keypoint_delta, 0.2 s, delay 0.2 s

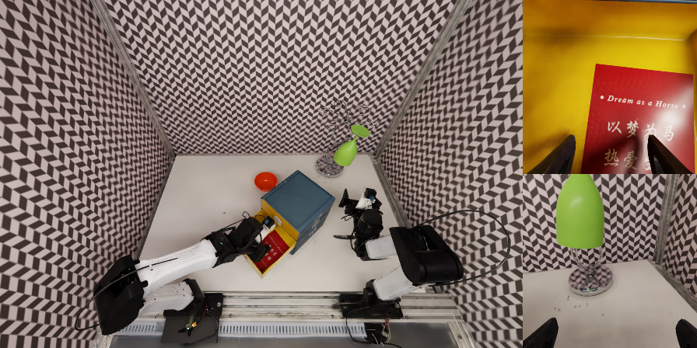R 381 735 485, 19 6 98, 98 3 -19, 93. L -8 787 302, 48 80 36, 66 -5 -75, 59. Camera 889, -1 78 63, 100 2 0

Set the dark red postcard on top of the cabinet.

R500500500 L500506499504498498498499505
